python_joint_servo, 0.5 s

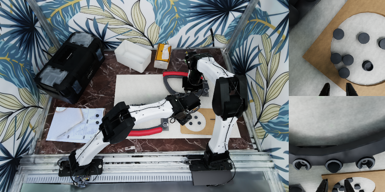R joints 8 114 90 -69 -1 18, 358 -251 76, -9 1 -100, -18 -98 0, 24. L joints -68 136 113 -43 -5 -10, 231 -204 46, 22 -33 -92, -83 -56 0, 24. Camera -114 6 887, 49 -1 -87, -4 -100 -1
right.servo_j([0.140, 1.996, 1.571, -1.210, -0.022, 0.320])
right.gripper.move(0.024)
left.servo_j([-1.189, 2.381, 1.980, -0.750, -0.093, -0.175])
left.gripper.move(0.024)

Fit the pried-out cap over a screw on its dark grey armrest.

right.servo_j([0.145, 2.025, 1.562, -1.170, -0.024, 0.342])
right.gripper.move(0.023)
left.servo_j([-1.198, 2.472, 2.074, -0.751, -0.097, -0.185])
left.gripper.move(0.023)
